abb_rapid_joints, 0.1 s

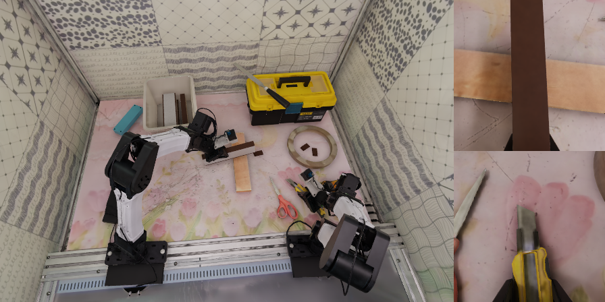R joints -30 58 10 -21 -36 -60, 193 -303 21, 56 35 -75, 57 -82 3, 33. L joints -31 117 75 -19 28 42, 359 -3 57, 12 -63 -76, -98 -18 0, 22. Camera -158 9 920, 52 -2 -85, -4 -100 0
T_ROB_R: MoveAbsJ [-30.2,57.5,10.3,-21.0,-36.0,-59.7], vmax, fine, tool0;
T_ROB_R: g_MoveTo 33.4;
T_ROB_L: MoveAbsJ [-31.2,116.6,74.6,-18.8,27.5,41.6], vmax, fine, tool0;
T_ROB_L: g_MoveTo 22.0;

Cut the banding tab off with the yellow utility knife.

T_ROB_R: MoveAbsJ [-30.4,61.7,9.3,-17.3,-39.7,-61.5], vmax, fine, tool0;
T_ROB_R: g_MoveTo 0.0;
T_ROB_L: g_MoveTo 0.0;
